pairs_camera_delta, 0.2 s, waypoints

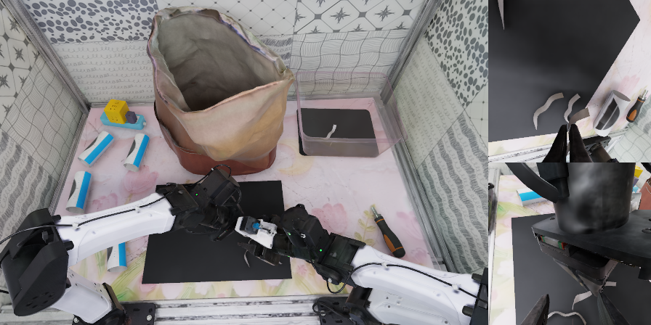R 6 178 737, -79 0 61, 30 -88 38, 44. L -14 162 790, 49 34 80, 73 -67 -16, 2. Camera 850, -3 -54 -84

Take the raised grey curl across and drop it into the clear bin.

R: position x=+2 y=+5 z=+6 rotation rx=-0.8 ry=+0.6 rz=+0.1 grip=+1 | L: position x=+0 y=-1 z=-2 rotation rx=+0.1 ry=+0.3 rz=-0.1 grip=-2
